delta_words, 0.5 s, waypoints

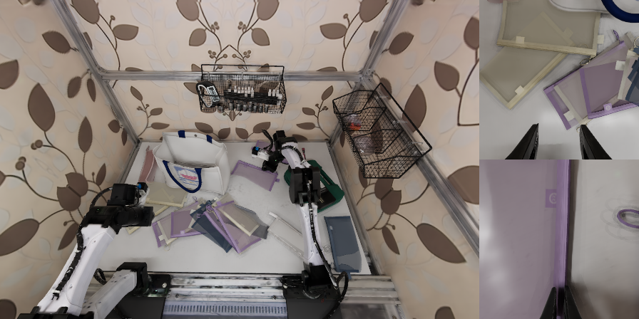R 121 881 657, -43 90 12, 38 6 92, 6. L -357 745 334, 0 91 41, 100 1 -3, 40. Camera 896, -1 78 63, 100 1 0

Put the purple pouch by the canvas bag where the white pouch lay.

R right 1 up 21 away 1 tipnear 1 tipright 1 close 5 L up 1 away 1 tipaway 0
